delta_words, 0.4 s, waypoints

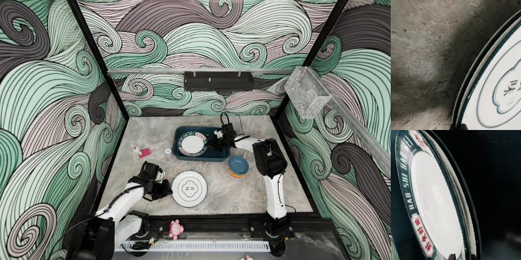R 76 842 581, -77 61 21, 59 79 -17, 12. L -131 847 287, 52 85 13, 82 -53 22, 5. Camera 884, 0 76 65, 100 0 0

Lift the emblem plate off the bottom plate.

R right 12 up 16 near 4 tipaway 0 close 1 L left 1 up 20 near 1 tipright 1 close 5
